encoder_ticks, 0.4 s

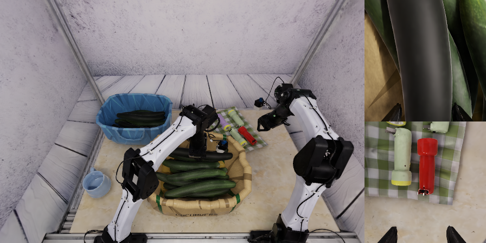R joints -8 117 116 -77 -10 -33, 437 -345 175, 23 11 -97, 42 -91 -1, 48. L joints -44 127 130 -87 7 55, 302 -21 164, -2 -16 -99, -99 16 -1, 50. Camera -70 61 803, 66 -1 -75, -3 -100 -1
1957,3382,3363,1167,1937,1669,48,1546,3498,3525,1056,2130,2675,50

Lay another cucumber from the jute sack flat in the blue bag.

1957,3382,3363,1167,1937,1669,48,1546,3501,3525,1057,2130,2674,43
